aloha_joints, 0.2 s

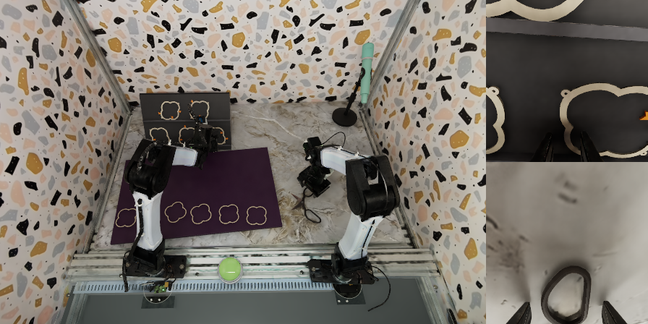R joints 13 105 61 -47 -1 62, 296 -238 19, 0 1 -100, -76 -65 -1, 58. L joints -18 120 65 16 -16 -17, 515 184 53, 81 2 -59, 8 -99 7, 21. Camera -199 -11 928, 56 4 -82, 3 -100 -2
[-0.311, 2.096, 1.142, 0.284, -0.277, -0.299, 0.23, 0.228, 1.838, 1.069, -0.818, -0.020, 1.076, 0.63]

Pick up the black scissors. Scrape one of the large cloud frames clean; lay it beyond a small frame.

[-0.308, 2.129, 1.145, 0.325, -0.267, -0.308, 0.22, 0.230, 1.849, 1.059, -0.797, -0.019, 1.075, 0.63]
